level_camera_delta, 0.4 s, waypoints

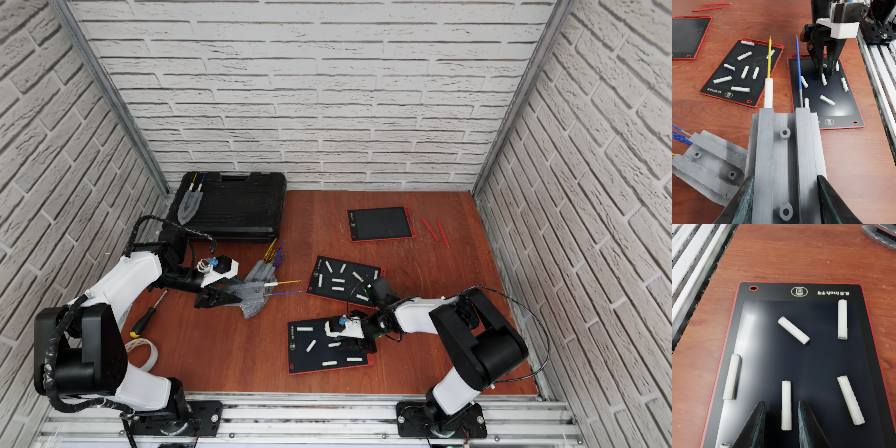R 16 883 309, -74 65 -13, -16 2 99, 22. L -241 754 391, 81 58 5, 7 -1 -100, 42. Camera 910, 1 78 63, 100 -1 0

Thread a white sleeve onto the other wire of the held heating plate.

R498508502501500500501 L500500500500500500458
